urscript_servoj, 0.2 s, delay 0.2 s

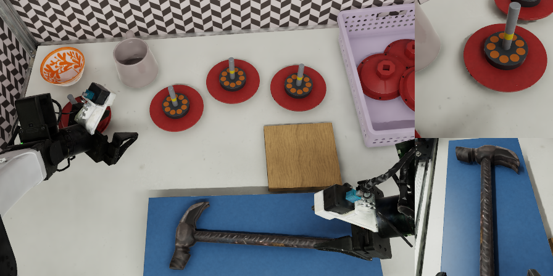R joints 17 65 50 -53 -51 -62, 185 -113 189, 1 81 -59, 100 -2 -1, 54. L joints 11 98 53 -3 39 34, 420 281 91, 62 -52 -59, -63 -78 3, 90. Camera -3 -6 847, 46 11 -88, 6 -99 -10
servoj([0.2895, 1.1299, 0.8781, -0.9169, -0.8858, -1.0752]) # right
rq_move(109) # right
servoj([0.1896, 1.7150, 0.9248, -0.0597, 0.6762, 0.5999]) # left
rq_move(12) # left

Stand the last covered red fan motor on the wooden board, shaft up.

rq_move(107) # right
servoj([0.3186, 1.6343, 0.8630, -0.0244, 0.6666, 0.5644]) # left
